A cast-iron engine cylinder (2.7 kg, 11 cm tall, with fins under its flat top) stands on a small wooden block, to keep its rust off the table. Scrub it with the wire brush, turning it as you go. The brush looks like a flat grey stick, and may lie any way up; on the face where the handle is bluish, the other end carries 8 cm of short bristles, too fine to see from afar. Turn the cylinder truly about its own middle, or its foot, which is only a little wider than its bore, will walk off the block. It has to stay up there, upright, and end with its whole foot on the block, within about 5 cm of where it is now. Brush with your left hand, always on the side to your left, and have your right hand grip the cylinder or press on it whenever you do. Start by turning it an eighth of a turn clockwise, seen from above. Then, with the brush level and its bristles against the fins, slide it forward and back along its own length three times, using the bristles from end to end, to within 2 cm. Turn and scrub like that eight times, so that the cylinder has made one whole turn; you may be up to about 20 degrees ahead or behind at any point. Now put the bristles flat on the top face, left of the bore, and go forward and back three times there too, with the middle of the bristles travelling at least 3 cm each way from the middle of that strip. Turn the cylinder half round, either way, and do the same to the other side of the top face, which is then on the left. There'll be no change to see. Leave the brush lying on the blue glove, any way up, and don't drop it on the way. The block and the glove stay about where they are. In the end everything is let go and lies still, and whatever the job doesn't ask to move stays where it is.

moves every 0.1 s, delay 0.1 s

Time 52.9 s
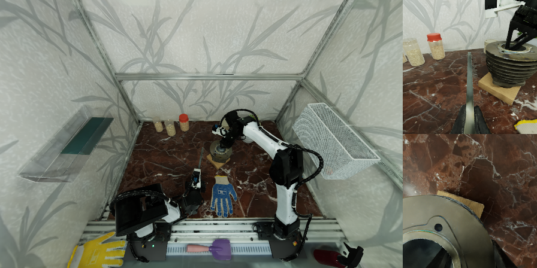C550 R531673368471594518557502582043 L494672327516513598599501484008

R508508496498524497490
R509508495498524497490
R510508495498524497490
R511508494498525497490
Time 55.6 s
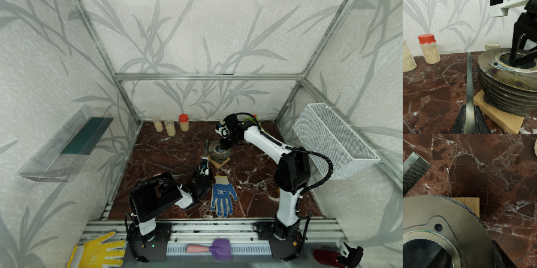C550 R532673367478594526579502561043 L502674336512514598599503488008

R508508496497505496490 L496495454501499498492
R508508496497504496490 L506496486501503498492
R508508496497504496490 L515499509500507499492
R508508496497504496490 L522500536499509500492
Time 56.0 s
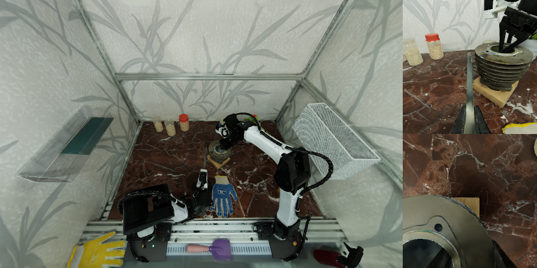C550 R532673367478594526579502561043 L501672327512513598599501488008

R508508496497504497490 L528501554499510501492
R508508496497504496490 L526502553500509501492
R508508496497504496490 L523504542499508502492
R507508496497504496490 L514504510500505501492
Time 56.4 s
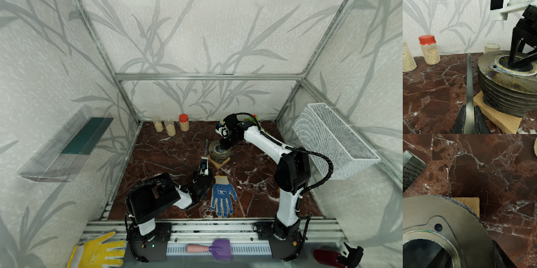C550 R532673367478594526579502561043 L503672345513514598599500487008

R508508496497504496490 L506501487501501500492
R508508496498504496490 L499502460501499500492
R508508496497504496490 L493500441501497500492
R508508496497504497490 L494496443501498498492
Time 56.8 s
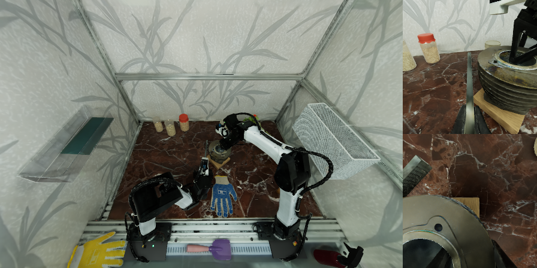C550 R532673367478594526579502561043 L502675336512515598599504487008

R508508496497504497490 L496492454502499497492
R508508496497504496490 L506495486501503497492
R507508495497504496490 L514499509500507499492
R507508496497504497490 L522500537499509500492
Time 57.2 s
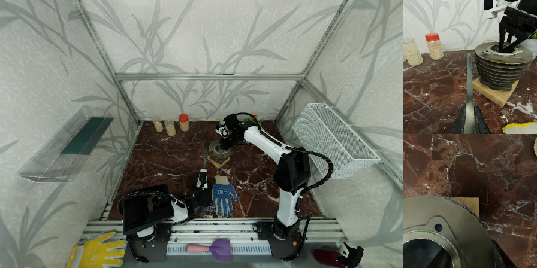C550 R532673367478594526579502561043 L501672327512513598599501487008

R508508496498504496490 L528501554499510500492
R508508496497504496490 L527502553500508501492
R508508496497504496490 L523504542500508502492
R508508496497504496490 L514503510500505501492
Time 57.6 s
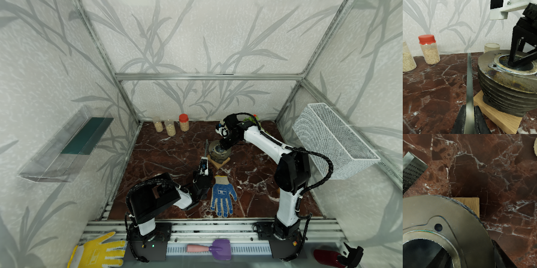C550 R532673367478594526579502561043 L503672343512514598599500488008

R508508496497504496490 L506500487501502500492
R508508496497504497490 L499499460501499500492
R508508496498504497490 L493498441501497499492
R507508496497504496490 L494494443502498497492
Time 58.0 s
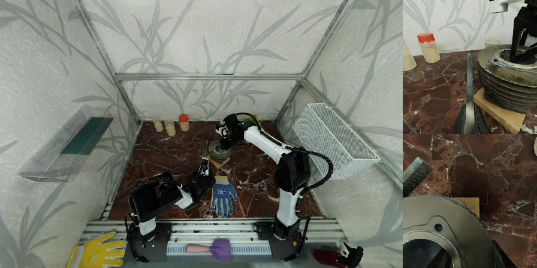C550 R532673367478594526579502561043 L502674339512515598599503487008

R507508495497504496490 L496494454501499497492
R509508494497509496490 L490497476501501498492
R511508492497514496490 L484499490500504499492
R512508491497519497490 L481500501500503499492
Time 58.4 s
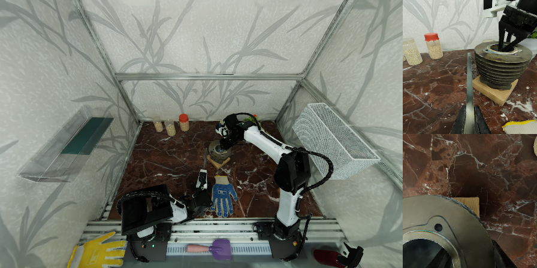C550 R533673366479594527581502559043 L499673325514514598599502485008

R513508489497521497490 L485497508
R512508488497522497490 L493495507501502498492
R510508487497522496490 L498496503501503499492
R509508487497521497490 L501497500
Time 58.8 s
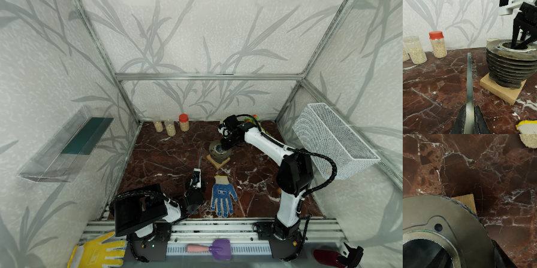C550 R535673365484594530590502544043 L493673327514514598599501486008

R508508486497521497490 L503497500
R509508486497521497490 L503497500
R509508486497522497490 L502497500
R509508486496522497490 L502497500
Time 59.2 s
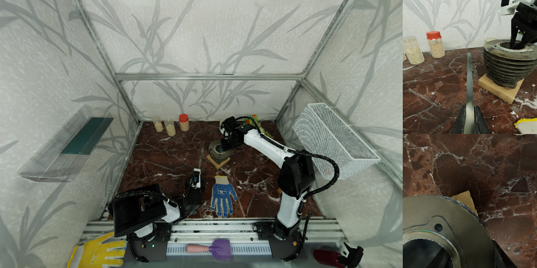C550 R535673364488594532595502530043 L494673327516514598599501484008

R509508486496523497490 L501497500
R510508485496523497490 L501498500
R511508485496523497490
R512508485496522497490
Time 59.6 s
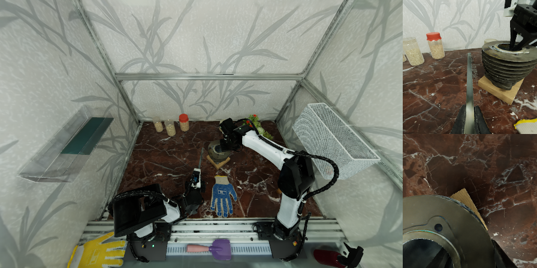C550 R535673361494594534599502511043 L494672327516513598599501483008

R512508485496523497490
R512508484496523497490
R512508484496523497490
R510508485495517497490
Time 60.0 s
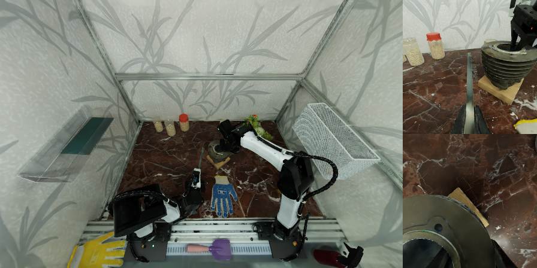C550 R536673360501594535600502493043 L494672327516513598599501483008

R509508487495511496490
R507508488495507496490
R507508488495505496490
R507508489495504496490
